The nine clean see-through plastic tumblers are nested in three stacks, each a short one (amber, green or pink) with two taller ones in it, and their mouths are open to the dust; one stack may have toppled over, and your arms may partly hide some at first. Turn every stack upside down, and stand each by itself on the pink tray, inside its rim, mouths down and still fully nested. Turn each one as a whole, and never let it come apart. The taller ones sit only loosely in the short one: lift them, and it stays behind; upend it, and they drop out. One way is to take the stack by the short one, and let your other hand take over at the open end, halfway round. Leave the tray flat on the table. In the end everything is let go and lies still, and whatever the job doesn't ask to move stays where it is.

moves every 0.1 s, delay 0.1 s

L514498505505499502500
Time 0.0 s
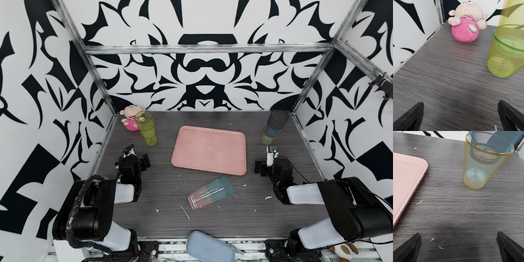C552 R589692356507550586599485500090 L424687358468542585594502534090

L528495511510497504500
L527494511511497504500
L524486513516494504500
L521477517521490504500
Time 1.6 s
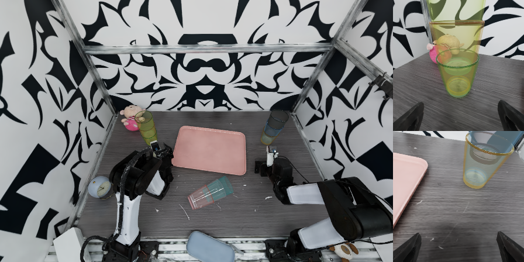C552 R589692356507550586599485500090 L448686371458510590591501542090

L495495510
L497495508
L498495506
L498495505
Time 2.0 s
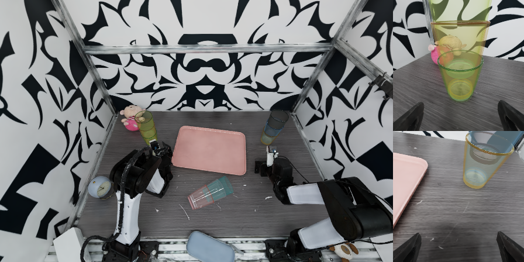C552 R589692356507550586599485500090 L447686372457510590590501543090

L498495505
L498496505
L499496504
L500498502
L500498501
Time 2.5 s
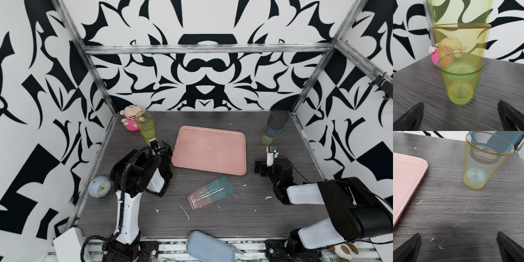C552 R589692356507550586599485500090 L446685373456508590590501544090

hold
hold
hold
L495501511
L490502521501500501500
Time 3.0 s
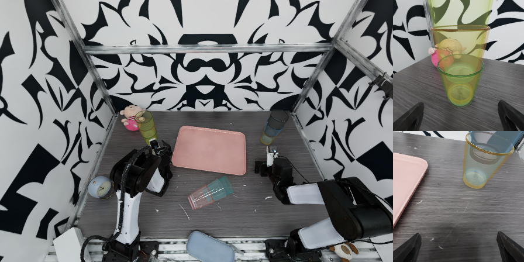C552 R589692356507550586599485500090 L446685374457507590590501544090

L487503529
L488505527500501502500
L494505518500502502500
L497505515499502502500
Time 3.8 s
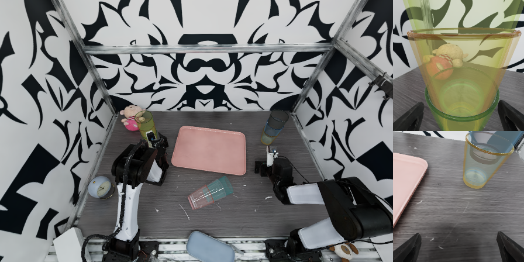C552 R589692356507550586599485500090 L440685386456503590590500544090

L498503509
L498504508499501501500
L498504508
L497505508
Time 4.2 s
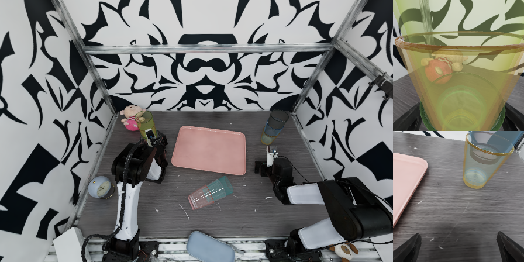C552 R589692356507550586599485500090 L439685389456501590590500544090

L498504505
L500504503
L501506501497501501500
L502506501497501501500
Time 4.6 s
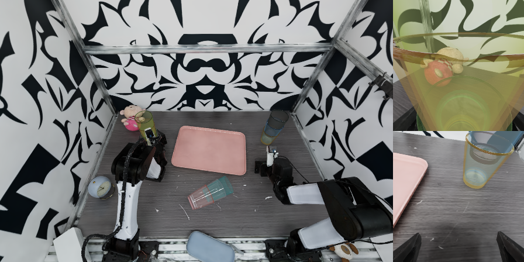C552 R589692356507550586599485500090 L438684391456500590590500544090

L501506501497501501500
L501505501
L501505501
L500504500
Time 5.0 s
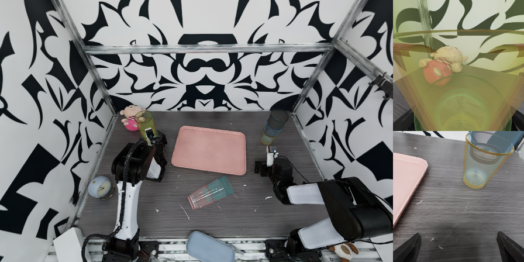C552 R589692356507550586599485500090 L438685391457501590590501543090

L500502500
hold
hold
hold
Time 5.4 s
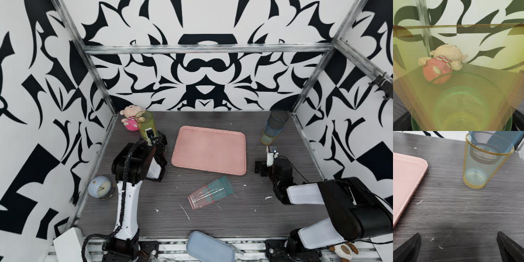C552 R589692356507550586599485500090 L438686391457503590590502543090

hold
L500499500500500500460
L500499500500500500460
L500499500500500500460
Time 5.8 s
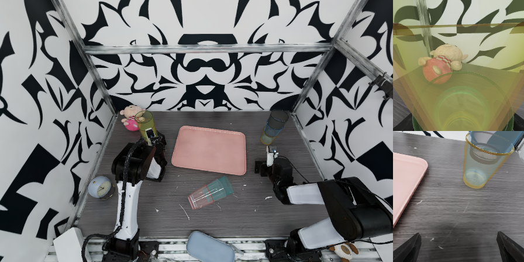C552 R589692356507550586599485500090 L438686391457503590590502543080

L500499500500500500460
L500499500500500500460
R496494501503496498500 L500491500
R492488503506492497500 L500483500
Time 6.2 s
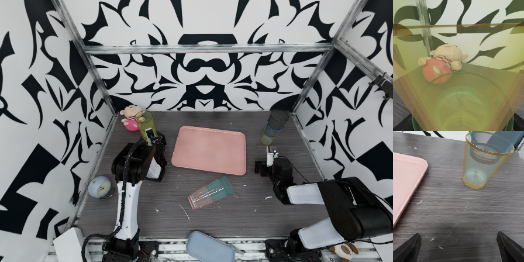C552 R589692356507550586599485500090 L438686391457503590590502543080

R487481505510487495500 L503472497499503497490
R482473507513484494500 L506461495497506495490
R477467510517481492500 L509458491497510491490
R475463511519480492500 L512457490498512488490
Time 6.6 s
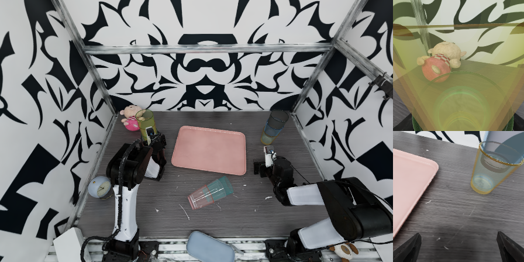C552 R585690357499546589597480511090 L439684390460510591592505540080

R471462512520478491500 L514465489497514486490
R468465511520478490500 L516476487494515485490
R465469511520478490500 L518483486493516484490
R463472511520477489500 L519485485492516483490
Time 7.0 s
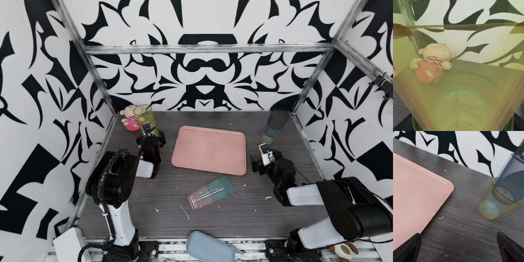C552 R578682360485533593591468526090 L442676387474522594596498527080

R461470511521477489500 L520484485493516483490
R461466513523477490500 L520483485493516482490
R460464514524477490500 L521482484493517482490
R460466513524477491500 L521482484493517482490
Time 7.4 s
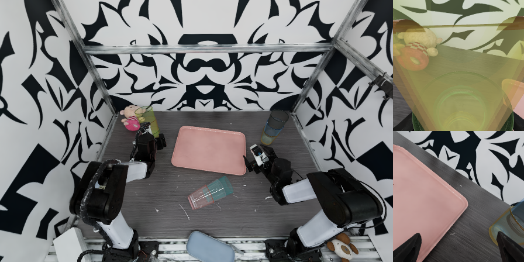C552 R568680362468524592580455540090 L447676382492538592598486514080

R460469511524478490500 L522481484493517482490
R459471509524478490500 L524478485493517483490
R460473508523478490500 L524475487494517483490
R460474507523478491500 L525469490496517482490
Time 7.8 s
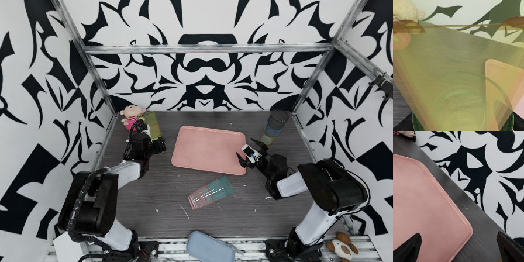C552 R557675365450513586565440546090 L452679375513553584596472503080

R461476506523478491500 L524465492497517482490
R460479505523478491500 L525464491497517482490
R461481504522478491500 L525464490497517482490
R461482503522478491500 L525465489497518482490
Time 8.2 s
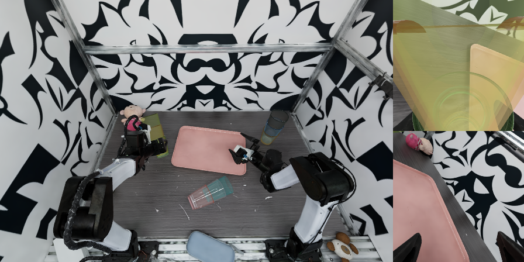C552 R547671369434503575549426546090 L457678370533560573590457495080

R461484502522478491500 L525466488496518482490
R462486502522479490500 L526466487496518483490
R462489501521479490500 L526468486496519483490
R463491501520479490500 L526472485495519483490
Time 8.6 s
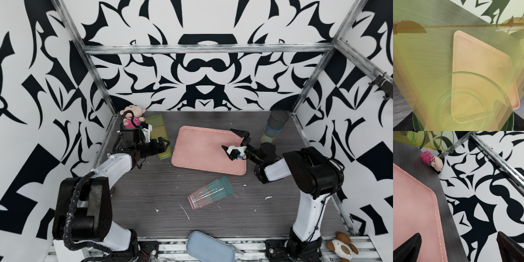C552 R536666371420496560533413538090 L462675366552561561581442489080

R463496501518479490500 L525476484494519483490
R463500501516479490500 L525480483493520482490
R464503500515479490500 L526482481492520482490
R464504500515480490500 L525482480492520482490
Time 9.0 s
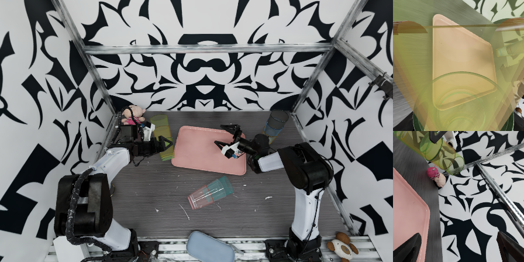C552 R525662373409492540518404522090 L467672362568558546570430485080

R465505500515480490500 L525480479492519481490
R465506500515480490500 L525480479492519481490
R466507500514480490500 L524480478491518480490
R467509500513481491500 L524480478491518480490
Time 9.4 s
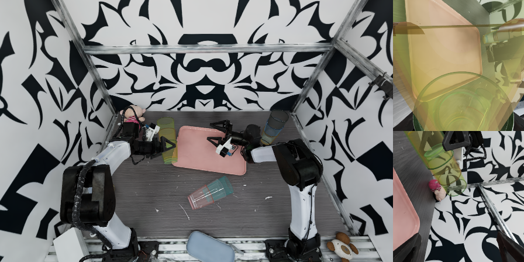C552 R514659374402493520508400505090 L472671357581552528557420485080

R477511498507486493500 L519481481494514483490
R479513498504489494500 L519481482494512484490
R481513498502491494500 L518480482494511484490
R480511500503492495500 L518480484494510484490
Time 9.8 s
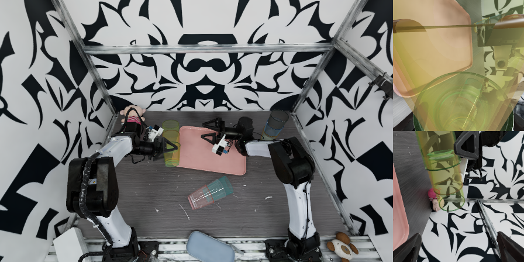C552 R507659375400497506502400492090 L475670353588546515548413487080

R484509499501494496500 L515481487495508486490
R487510499499496497500 L515481487496507487490
R489511499497497497500 L514481489496506487490
R488510501496498498500 L515481490496505487490
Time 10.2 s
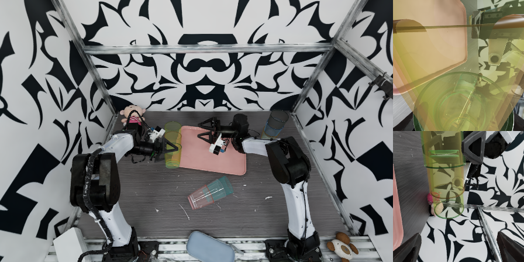C552 R503659375400499501501401487090 L477670351591542509542410489080

R487508500496499498500 L514482491496505488490
R487507500496499499500 L514482491496505488490
R487507501496500499500 L513482492496505488490
R491506503497500499500 L512482492497504489490
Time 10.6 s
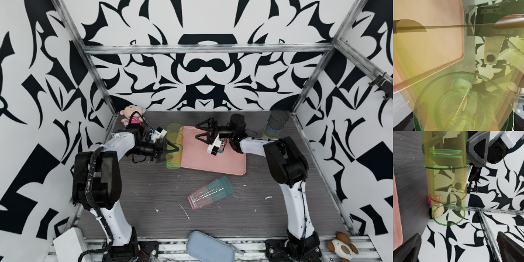C552 R500660374400500499500401487090 L478669350592539505539408491080

R494506504497501499500 L511482493497503489490
R496505504496501499500 L510482494498502490490
R496505504496501499500 L510482495498502490490
R496505504496501499500 L510483495499502491490
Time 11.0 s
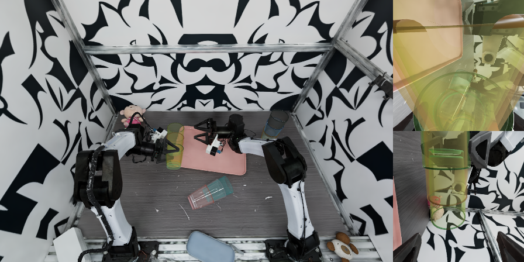C552 R499660373400500498500401487090 L479669349593537503537408492080

R497505504496501499500 L509484496499502491490
R497505503496501499500 L506488497499501493490
R498504502497501499500 L503491499499500495490
R498502501 L501495500
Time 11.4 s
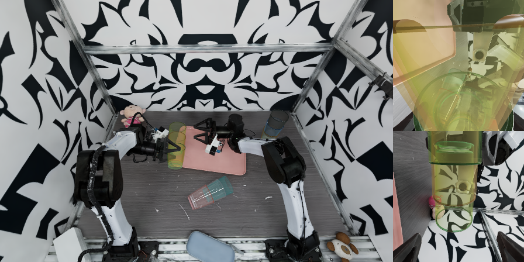C552 R498661374400500499500401489090 L481666348595531501531405492080

L500498500
hold
hold
hold
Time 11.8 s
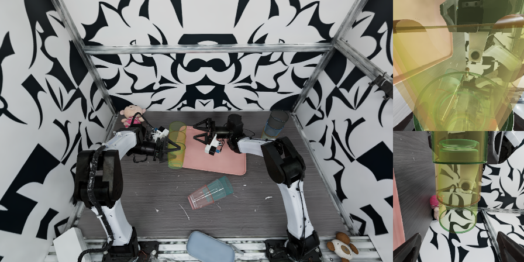C552 R498662375400501500499400490090 L481665348596529501529405492080

hold
R488500500498500500500
R475501500496500500500
R465501500495501500500
R465503499495501499500
R476503501496502499500
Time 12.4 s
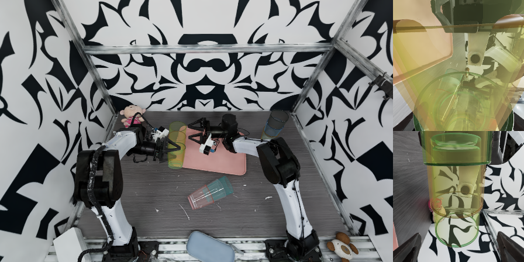C552 R490661374400500499500400493090 L481665348596529501529405492080

R483503504497502499500
R487502505
R488502505
R489501503
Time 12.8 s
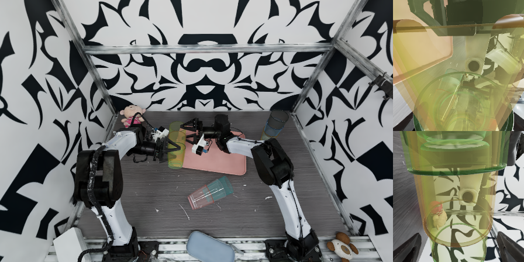C552 R483662375400501499499400495090 L481665348596529501529405493080

R488501500
R489501500
R491501501
R492501501
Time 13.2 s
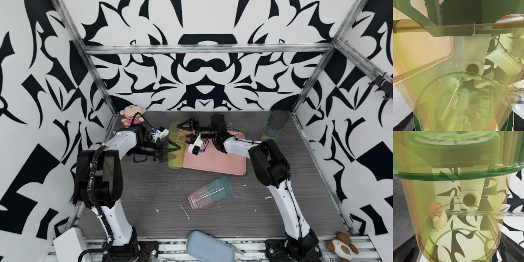C552 R479662375400501499499400496090 L481665348596529501529405493080

R492500501
R494500501
R496499501
hold
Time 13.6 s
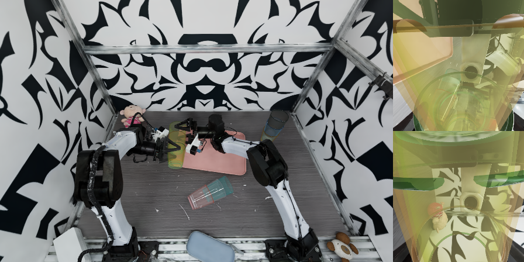C552 R477662375400502500498400496090 L481665348596529501529405493080

hold
hold
hold
R500500500501500501460
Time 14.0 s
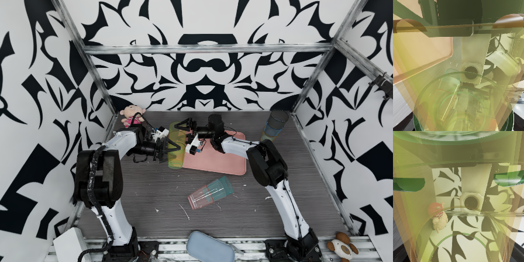C552 R477662375400502500498400496090 L481665348596529501529405493080

R500500500501500501460
R500500500501500500460
R500499500501500500460
R500499500501500500460
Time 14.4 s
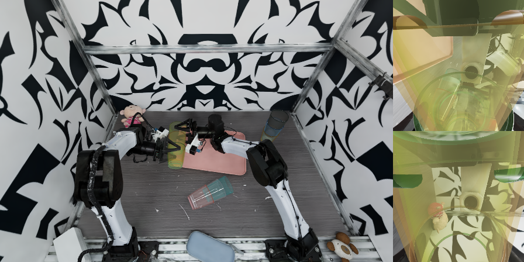C552 R477663375400502500498400497079 L481665348596530501530405493080

hold
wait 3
L500500500501500500514
L500500500501500500511
L500500500501500500510
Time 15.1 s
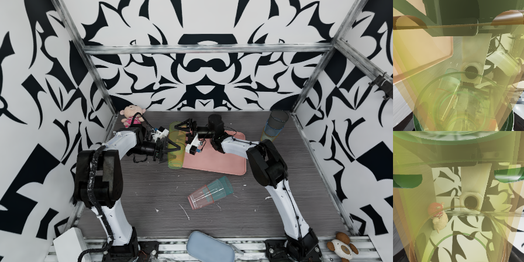C552 R477663375400502500498400496079 L481665348596530501530405493084

R500497500
R500495500
R500495499
R500499500496500501490 L491497499
R500503500492500501490 L481494499
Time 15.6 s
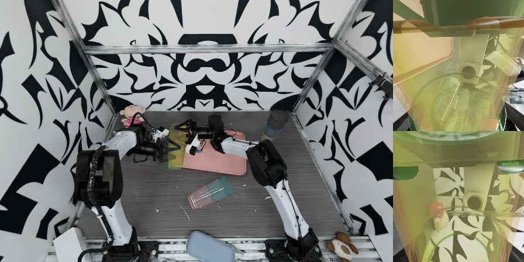C552 R477664375400502500498400496079 L481665348595530501530405492089

R500509499486500501490 L469490499
R500515498481500501490 L459489499
R500515498484500501490 L470496496496501500500
R508514503483500500490 L480496484493503504500
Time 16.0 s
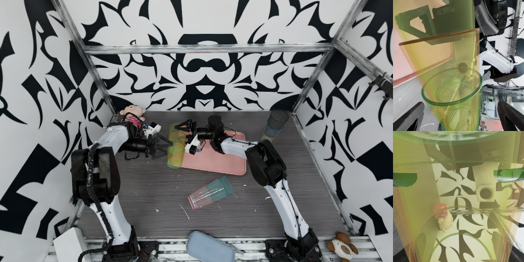C552 R477666376400502501498400507079 L472659351596529505530405487090

R515509507482500500490 L486494476492504508500
R520504513479502500490 L491494471493505515500
R524503517475503499490 L494492468495506519500
R526504521472505499490 L499494467496507523500
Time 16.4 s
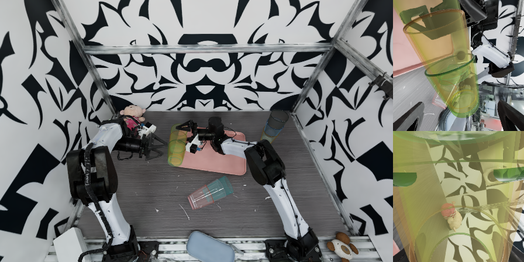C552 R479668377400503502497403522079 L468657347594534503534407487090

R524503521469506500490 L504502466494507524500
R521501519469506501490 L508513467492509524500
R518500518469506502490 L510520468492509524500
R517499518469506503490 L510523471494511524500
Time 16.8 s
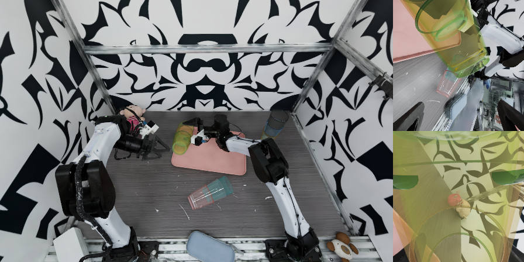C552 R486670384400505508499412547079 L471652339586551498549415480090

R517499519469507504490 L510523473496511523500
R515499519469507504490 L511522477498514522500
R514499518469508504490 L511523479499515521500
R511499514469507504490 L514524482502517521500
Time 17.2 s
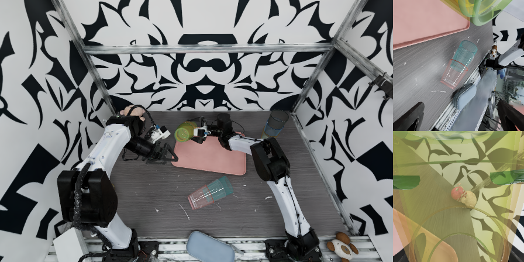C552 R490672389401506513505428569079 L477655331575565487559425471090

R508499510470507505490 L515522485504519520500
R506499508470506505490 L516521488507520518500
R505500506470505506490 L516520492509520517500
R506502504470504506490 L516521495510521516500
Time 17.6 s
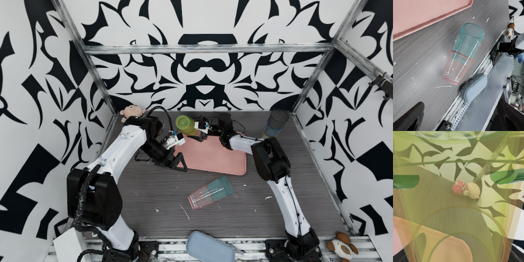C552 R491673391402508518511451586079 L486659325562575476560435454090

R506504503470504506490 L516522496511522515500
R506508502471503506490 L515524497511522515500
R507513502471503506490 L515526497512522514500
R508520501474502506490 L514526498512521513500
